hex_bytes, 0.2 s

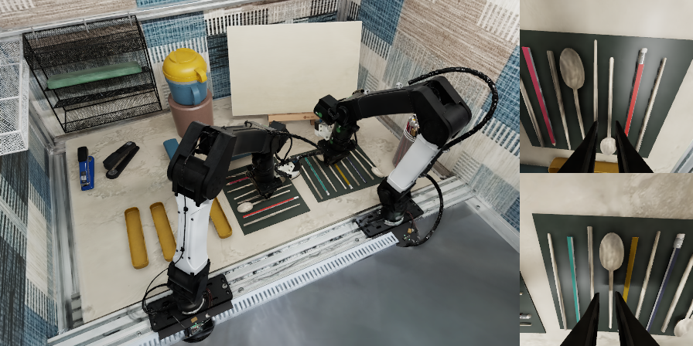R 230 815 790, -7 99 12, 92 2 40, 23. L 18 814 660, 6 100 8, 45 4 -89, 22. Camera 851, 0 74 67, 100 0 0

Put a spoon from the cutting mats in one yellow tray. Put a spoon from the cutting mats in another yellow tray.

8037FD7FA7FD7F87FDC467FF8047FB800800800C4D
